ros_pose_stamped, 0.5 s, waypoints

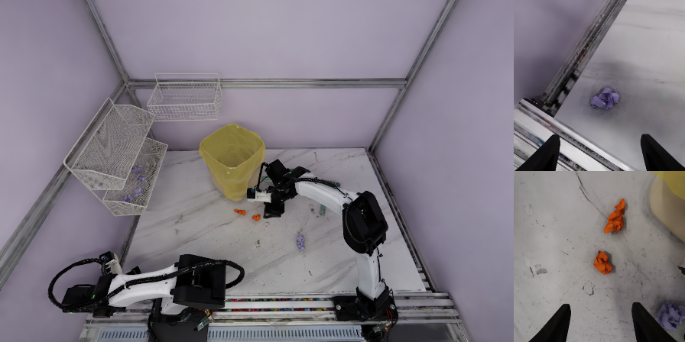R 334 16 89, 1 41 -91, 100 -6 -1, 57. L 74 483 82, 47 28 -84, 50 -86 0, 72. Camera -127 61 904, 63 -1 -78, -1 -100 0
right_pose: {position: {x: 0.3335, y: 0.0157, z: 0.0887}, orientation: {x: -0.714, y: -0.669, z: -0.147, w: 0.146}}
right_gripper: {position: 0.0571}
left_pose: {position: {x: 0.0743, y: 0.4835, z: 0.0823}, orientation: {x: -0.925, y: -0.250, z: -0.276, w: 0.077}}
left_gripper: {position: 0.0725}

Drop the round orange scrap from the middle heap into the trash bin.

right_pose: {position: {x: 0.3488, y: 0.0316, z: 0.0584}, orientation: {x: -0.611, y: -0.738, z: -0.177, w: 0.226}}
right_gripper: {position: 0.0573}
left_pose: {position: {x: 0.1083, y: 0.4955, z: 0.0355}, orientation: {x: -0.924, y: -0.240, z: -0.288, w: 0.072}}
left_gripper: {position: 0.0732}
